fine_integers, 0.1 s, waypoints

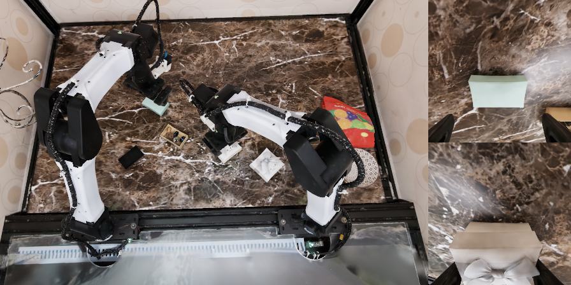R 236 -57 43, -13 -1 -99, 60 -80 -7, 75. L 404 171 68, -1 0 -100, -56 -83 0, 95. Camera 4 -27 811, 30 0 -95, -3 -100 -1
23557,-5716,4273,-29400,-9933,1900,7477,40373,17139,6797,30056,-9129,-216,9451

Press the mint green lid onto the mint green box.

23634,-5772,3833,-29956,-9813,360,7099,40365,17086,6812,30074,-9144,-242,9487
